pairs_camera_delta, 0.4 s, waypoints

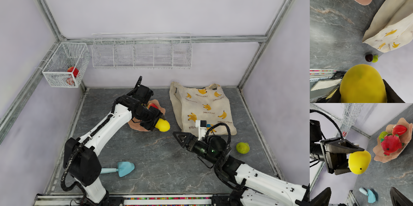R 106 148 744, -78 -40 48, 37 31 87, 91. L 29 102 786, 62 44 65, 51 -86 10, 48. Camera 891, -1 -63 -78

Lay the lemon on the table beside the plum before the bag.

R: position x=-70 y=-37 z=+40 rotation rx=-0.1 ry=+0.3 rz=-0.5 grip=+1 | L: position x=+0 y=+2 z=+1 rotation rx=-0.1 ry=-0.3 rz=+0.2 grip=-43
